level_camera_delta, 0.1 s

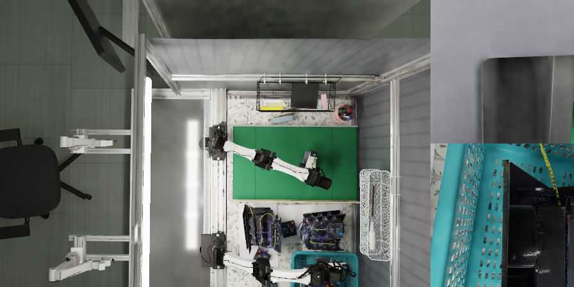R 548 1820 -581, 46 88 -10, 12 -18 -98, 3. L 466 1904 -83, 15 96 22, 96 -9 -25, 59. Camera 1993, -2 100 3, 100 2 0

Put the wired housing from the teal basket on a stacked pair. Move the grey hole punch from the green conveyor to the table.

R502476497498501494497 L501477501500500495459
